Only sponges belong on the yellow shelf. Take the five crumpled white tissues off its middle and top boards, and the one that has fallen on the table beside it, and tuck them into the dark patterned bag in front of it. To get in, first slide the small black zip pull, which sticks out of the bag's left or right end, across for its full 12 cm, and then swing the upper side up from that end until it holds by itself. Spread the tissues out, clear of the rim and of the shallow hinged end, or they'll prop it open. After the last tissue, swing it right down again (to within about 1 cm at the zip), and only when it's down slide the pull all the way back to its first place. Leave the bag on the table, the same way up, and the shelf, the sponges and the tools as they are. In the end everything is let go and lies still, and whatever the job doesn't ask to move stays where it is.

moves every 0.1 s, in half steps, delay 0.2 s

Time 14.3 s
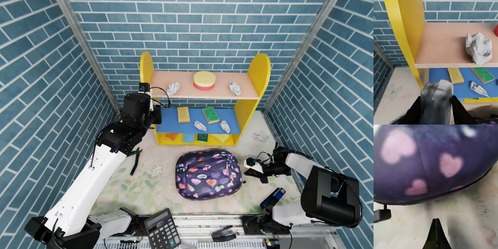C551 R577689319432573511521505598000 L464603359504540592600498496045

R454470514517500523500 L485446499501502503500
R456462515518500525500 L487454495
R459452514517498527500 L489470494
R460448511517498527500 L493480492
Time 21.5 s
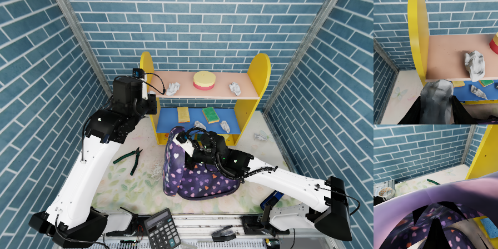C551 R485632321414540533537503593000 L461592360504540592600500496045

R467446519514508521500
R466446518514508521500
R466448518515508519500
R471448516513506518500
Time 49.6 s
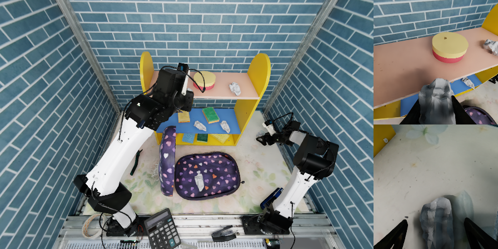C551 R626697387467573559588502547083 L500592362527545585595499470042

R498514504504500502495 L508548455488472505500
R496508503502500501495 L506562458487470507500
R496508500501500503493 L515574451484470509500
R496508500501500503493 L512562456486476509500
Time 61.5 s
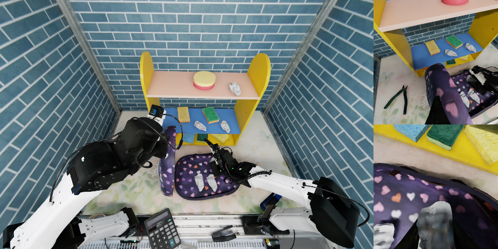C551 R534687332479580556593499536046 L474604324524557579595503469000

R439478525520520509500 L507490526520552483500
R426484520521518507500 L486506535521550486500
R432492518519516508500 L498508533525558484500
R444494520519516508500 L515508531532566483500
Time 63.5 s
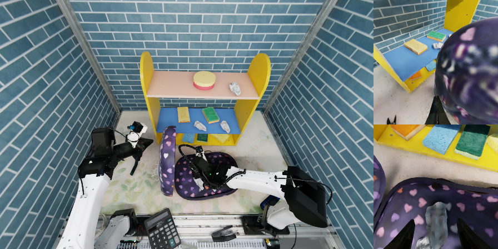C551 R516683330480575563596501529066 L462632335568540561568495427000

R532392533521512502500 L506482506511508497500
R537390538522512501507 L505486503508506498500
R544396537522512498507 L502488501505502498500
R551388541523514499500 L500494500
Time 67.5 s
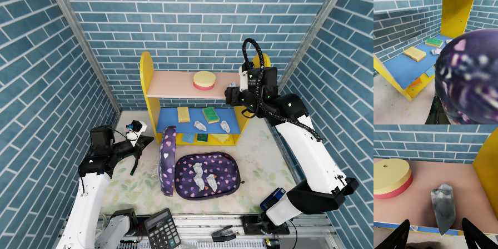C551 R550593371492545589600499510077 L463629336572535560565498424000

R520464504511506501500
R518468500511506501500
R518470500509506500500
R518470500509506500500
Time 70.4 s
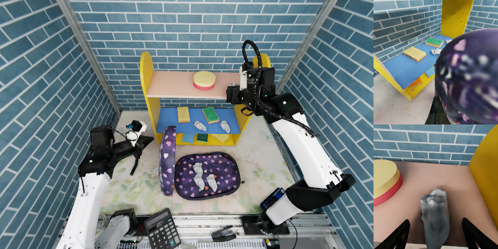C551 R553597377496544590600497506077 L463629336572535560565498424000

R493498526506498506495
R493506521504498502495
R492508516500498500493
R493510512500498500493
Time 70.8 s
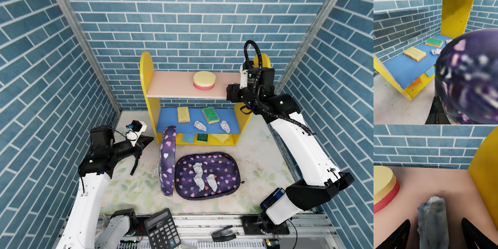C551 R553595380495540592600499506072 L463629336572535560565498424000

R494508511499498502493
R494508511499498502493
R495508509497498501493
R498508508497498501493
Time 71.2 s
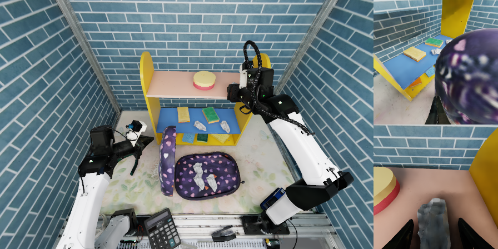C551 R553596381495540592600499506061 L463629336572535560565498424000

R500502504500498500493
R501496498500500500493
R501496498500500500493
R499496497500500500493
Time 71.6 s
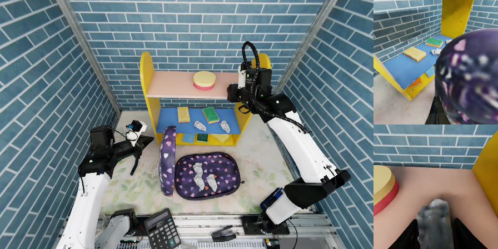C551 R553597382494540591600499507052 L463629336572535560565498424000

R499496497500500500493
R501496498500500500493
R499496497500500500493
R501498498500500500493
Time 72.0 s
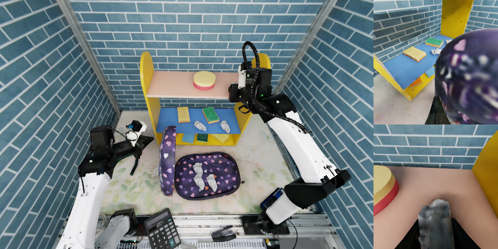C551 R553597382494540591600499507042 L463629336572535560565498424000

R501502498498500499493
R501504498498500499495
R501504498498500499495
R500486491498500499506
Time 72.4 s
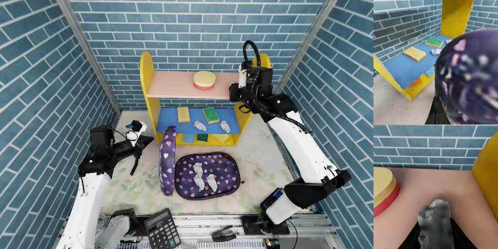C551 R553596382494540591600500507039 L463629336572535560565498424000

R500468487
R501452480
R503454477
R505480482
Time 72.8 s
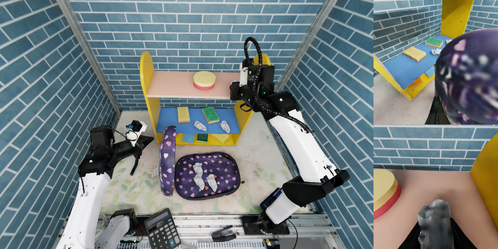C551 R553591381494539592600500507039 L463629336572535560565498424000

R501506489493502496500
R498522495491502495500
R496522498493502496500
R496516500
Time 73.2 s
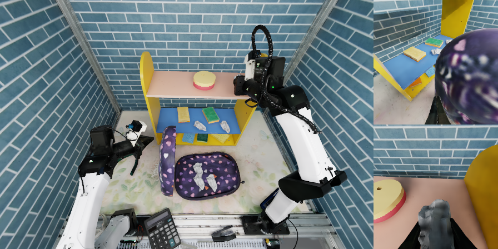C551 R554586379494539592600500507039 L463629336572535560565498424000

R496510500
R497510501
R499510502
R499508502
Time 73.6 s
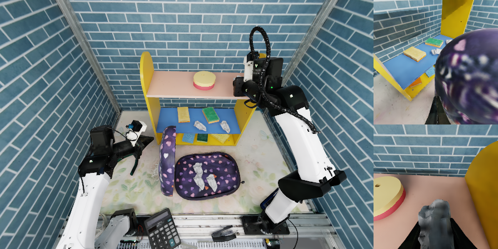C551 R554587379494540592600499507039 L463629336572535560565498424000

R499506502
hold
hold
hold
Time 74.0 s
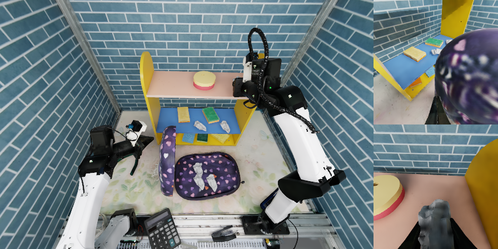C551 R554588379495541591600499506039 L463629336572535560565498424000

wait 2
R493504471
R487510443503498499500
R483510416506496501500
R490480404515496506500
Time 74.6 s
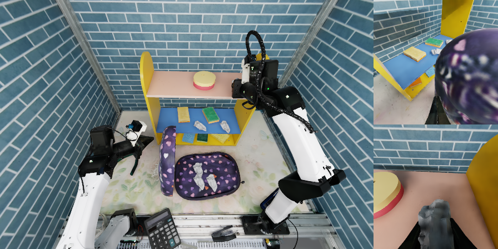C551 R551595377496546589600496507039 L463629336572535560565498424000

R495474402516498508500
R497478433514502507500
R495496445512502507500
R494512447512504507500
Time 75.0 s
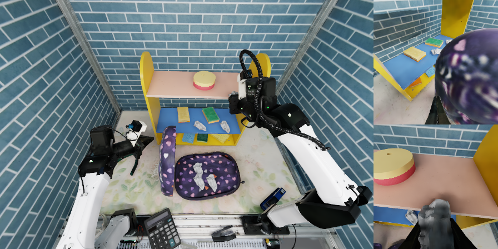C551 R548597362492544589599496511039 L463629336572535560565498424000

R491524436510502507500
R496502448511502508500
R499502459514504512500
R499516463512506511500
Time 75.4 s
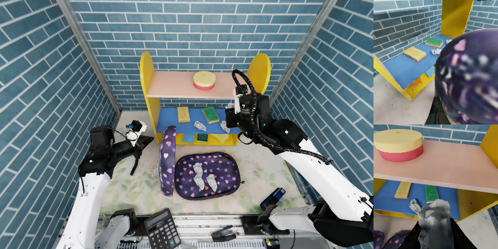C551 R544606352490544589599495513039 L463629336572535560565498424000

R493540458510504507500
R495524468510502507500
R497522476510504510500
R497528480510504512500
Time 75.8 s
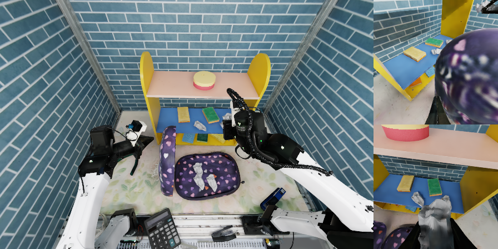C551 R542616346490545589599494514039 L463629336572535560565498424000

R493544476510502512500
R494530481509502509500
R494528486509504509500
R492530489510504512500
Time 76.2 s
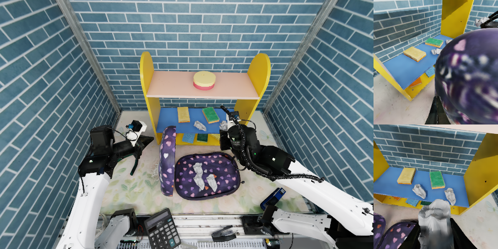C551 R540626342489545588599494515039 L463629336572535560565498424000

R492548485508502511500
R497536489508502511500
R493532492508502511500
R491532495510504512500
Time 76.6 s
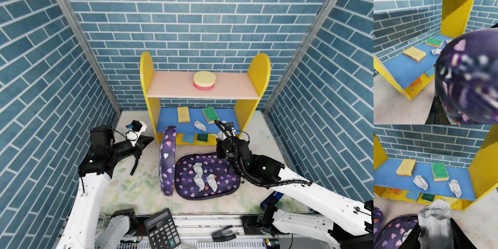C551 R539638339489546588598493516039 L463629336572535560565498424000

R489548492508502511500
R491536495508502511500
R489538499508502511500
R487542500508502511500
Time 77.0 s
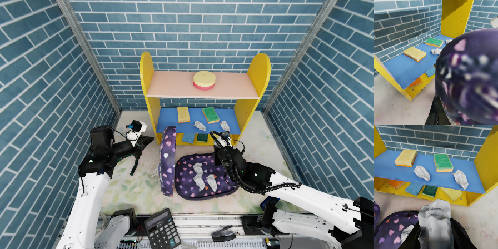C551 R537649337488546588598495517039 L463629336572535560565498424000

R483560498505502507500
R487548500503502506500
R486546501505502507500
R485546503506502510500
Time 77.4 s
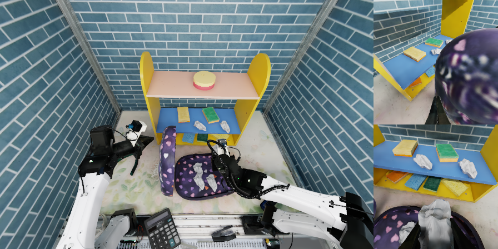C551 R536660335487547587598494518039 L463629336572535560565498424000

R484564501505502507500
R486550501505502507500
R486546501506502510500
R484544505508502511500
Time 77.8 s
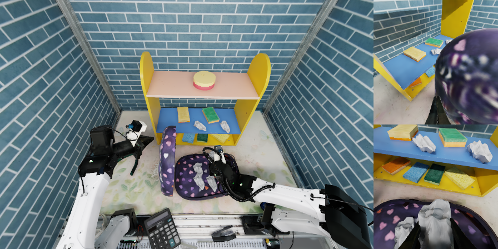C551 R534673334487548587598494518039 L463629336572535560565498424000

R483560502506502510500
R485568503505502507500
R485560503506502510500
R485542508507502513500
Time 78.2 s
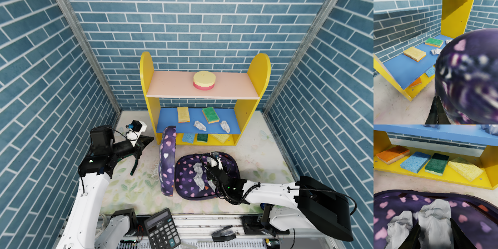C551 R533685333486550586598494519039 L463629336572535560565498424000

R485528508509502514500
R486518509510502512500
R490516506508502511500
R495506504507502508519
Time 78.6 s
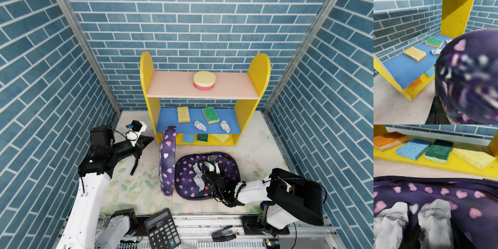C551 R531694333485549586598495519039 L463629336572535560565498424000

R498494504506504506519
R501480498503502504512
R504472493
R510448494
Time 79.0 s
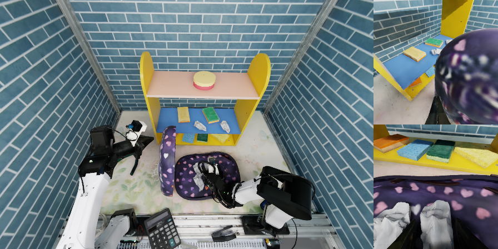C551 R530695333484547587598498519057 L463629336572535560565498424000

R514430494
R528418508497504496511
R538414522493504492511
R551414550488502489516
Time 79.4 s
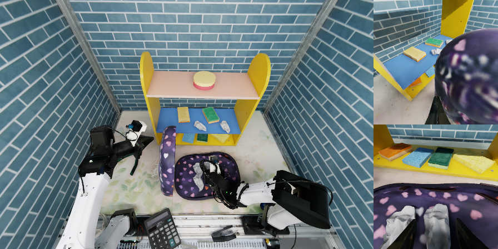C551 R531685332482545588598501519062 L463629336572535560565498424000

R563418569481500488511
R565428578478496486508
R559434577476490485500
R549440569475486487500
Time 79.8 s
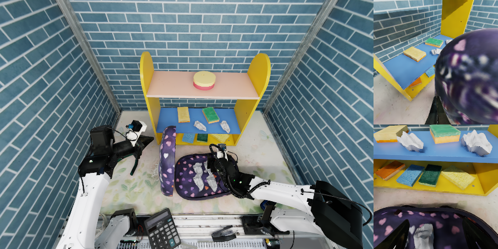C551 R541669344489547587599503511079 L463629336572535560565498424000

R542442565478484491500
R533448558480482491500
R527458555480482491500
R522468548480484491500
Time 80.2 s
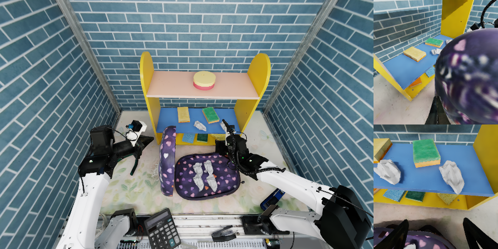C551 R551657359490555583599501511080 L463629336572535560565498424000

R520468543483486493500
R516472533487488495500
R515474528488490496500
R511478522490490497500
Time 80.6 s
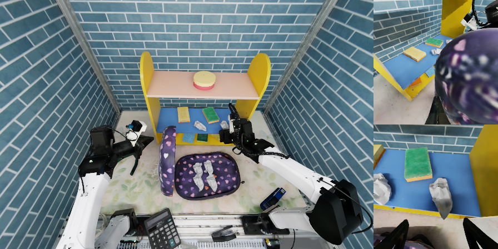C551 R555653366489560579599500513080 L463629336572535560565498424000

R509480518492492498500
R506484510496492500500
R503488504497494501500
R501490503
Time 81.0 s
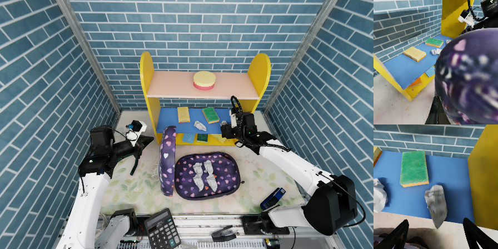C551 R556651370489563576599500515080 L463629336572535560565498424000

R501488503
R501486503
R501486503
R500486504
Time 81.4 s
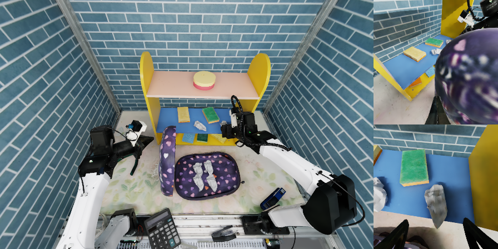C551 R556652369488564576599500516080 L463629336572535560565498424000

R500488504
R499494502
hold
hold
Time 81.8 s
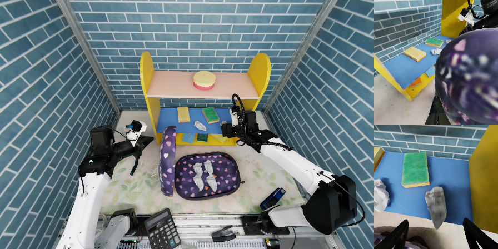C551 R556650370487564576599500517080 L463629336572535560565498424000

hold
hold
R500516513
R499532527
R497546539
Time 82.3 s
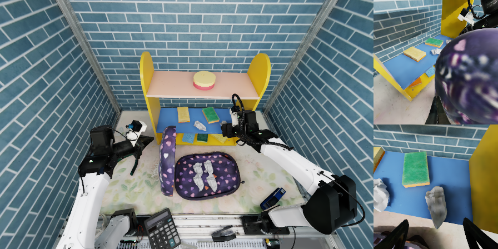C551 R556650370487564576598500517080 L463629336572535560565498424000

R494548549
R492540545506498501500
R491534543506498501500
R491522534508498502500
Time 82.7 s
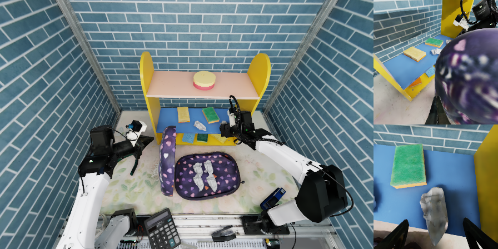C551 R556659376488567573599500517080 L463629336572535560565498424000

R493514530508498502500
R493502521510498503495
R497498514508500502495
R498498508505500503493
